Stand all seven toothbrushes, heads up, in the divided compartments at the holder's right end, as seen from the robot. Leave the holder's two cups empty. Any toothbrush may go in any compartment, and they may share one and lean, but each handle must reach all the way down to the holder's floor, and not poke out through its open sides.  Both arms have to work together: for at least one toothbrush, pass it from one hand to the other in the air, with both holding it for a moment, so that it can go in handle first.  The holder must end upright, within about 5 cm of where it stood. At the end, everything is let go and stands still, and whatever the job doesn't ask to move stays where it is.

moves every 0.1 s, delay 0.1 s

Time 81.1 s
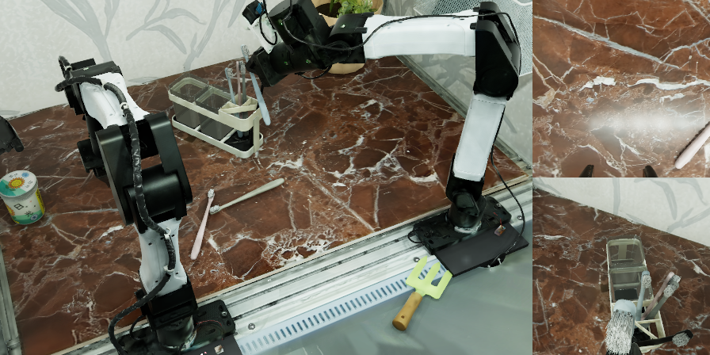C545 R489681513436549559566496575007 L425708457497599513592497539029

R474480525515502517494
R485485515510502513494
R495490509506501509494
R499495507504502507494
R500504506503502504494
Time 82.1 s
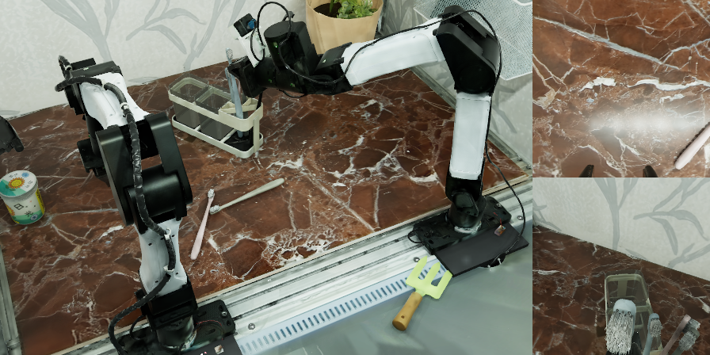C545 R480689520430532564566496575007 L425708457497599513592497539029

R495529506502502503494
R494526506502502503494
R494517505502502504494
R494510505502502504494
R495506505501501504494
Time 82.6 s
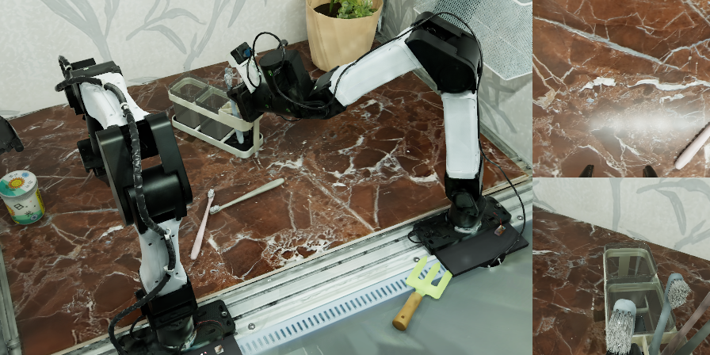C545 R479704520431534564566494575007 L425708457497599513592497539029

R496506505501501503494
R497507504
R498506503
R498505503
R498505503500501501494
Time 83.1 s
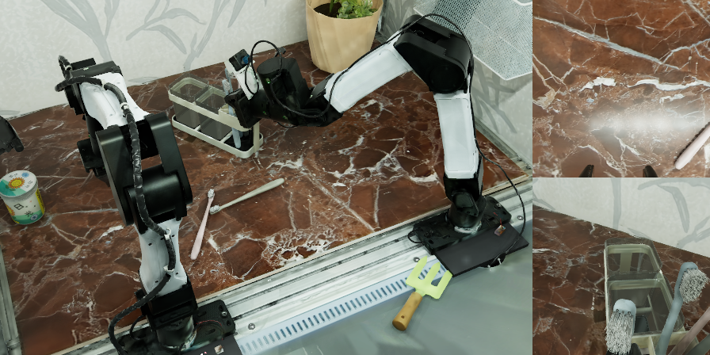C545 R478708521431533564566495575007 L425708457497599513592497539029

R498506503
R498507503
R498508503
R499508502
R500508502
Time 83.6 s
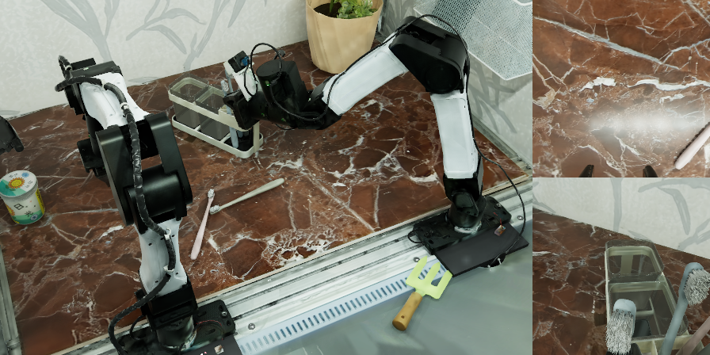C545 R477709521430531564566495575007 L425708457497599513592497539029

R501508502
R501509502
R501508502
R502508501499501497494
R502508501499501497494
